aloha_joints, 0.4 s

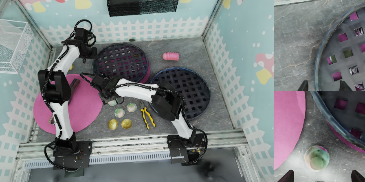R joints 61 119 95 -48 12 31, 268 88 82, 35 16 -92, 44 -90 1, 81. L joints -11 127 113 -47 0 0, 539 207 117, 48 -8 -88, -17 -99 0, 43. Camera -139 -50 899, 46 -1 -89, -6 -100 -2
[-0.193, 2.209, 1.973, -0.822, -0.006, -0.005, 0.46, 1.063, 2.070, 1.666, -0.832, 0.217, 0.546, 0.87]

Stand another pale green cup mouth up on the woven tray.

[-0.193, 2.209, 1.973, -0.822, -0.006, -0.005, 0.47, 1.067, 2.110, 1.672, -0.819, 0.192, 0.538, 0.88]
